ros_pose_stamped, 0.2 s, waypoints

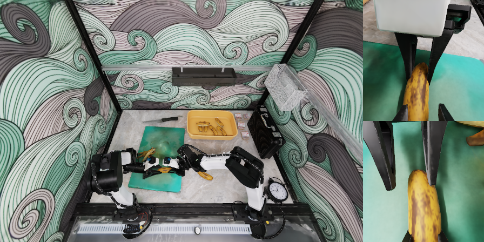R 219 128 30, 1 75 -66, 100 -2 -1, 23. L 208 187 54, 7 -89 -44, -99 -10 4, 30. Camera -134 62 892, 65 0 -76, 0 -100 0
right_pose: {position: {x: 0.2185, y: 0.1276, z: 0.0298}, orientation: {x: -0.653, y: -0.637, z: -0.290, w: 0.290}}
right_gripper: {position: 0.0229}
left_pose: {position: {x: 0.2082, y: 0.1873, z: 0.0537}, orientation: {x: 0.636, y: -0.562, z: 0.380, w: 0.367}}
left_gripper: {position: 0.0296}

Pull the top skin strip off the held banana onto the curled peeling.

right_pose: {position: {x: 0.2196, y: 0.1275, z: 0.0298}, orientation: {x: -0.652, y: -0.638, z: -0.289, w: 0.291}}
right_gripper: {position: 0.0206}
left_pose: {position: {x: 0.2182, y: 0.1793, z: 0.0457}, orientation: {x: 0.615, y: -0.573, z: 0.402, w: 0.365}}
left_gripper: {position: 0.0306}
